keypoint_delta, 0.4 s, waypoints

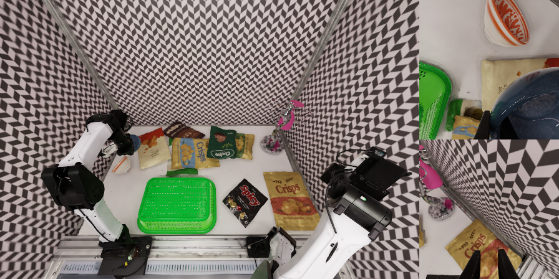R 428 447 216, 58 59 57, 70 0 -72, 18. L -408 612 425, -9 99 12, -42 -14 90, 10. Camera 793, -1 77 64, 100 1 0

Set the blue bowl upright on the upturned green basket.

R500500500500500500500500500 L610487433535498512508497521
